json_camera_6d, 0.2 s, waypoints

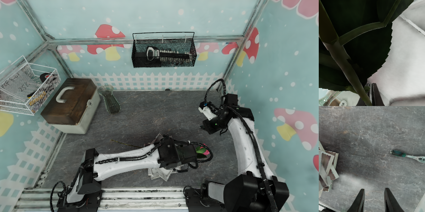R 242 106 686, -18 31 93, 89 -36 29, 29. L 17 220 647, -9 14 99, -11 98 -15, 2. Camera 796, 0 -62 -78
{"right": {"position": [0.242, 0.106, 0.686], "rotation": [-0.425, -0.881, 0.206, 0.886, -0.359, 0.293], "gripper": 0.029}, "left": {"position": [0.017, 0.220, 0.647], "rotation": [0.989, 0.127, 0.072, -0.115, 0.981, -0.154], "gripper": 0.002}}

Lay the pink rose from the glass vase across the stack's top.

{"right": {"position": [0.241, 0.107, 0.686], "rotation": [-0.437, -0.877, 0.201, 0.880, -0.370, 0.299], "gripper": 0.030}, "left": {"position": [0.014, 0.235, 0.662], "rotation": [0.984, 0.156, 0.091, -0.141, 0.978, -0.154], "gripper": 0.000}}
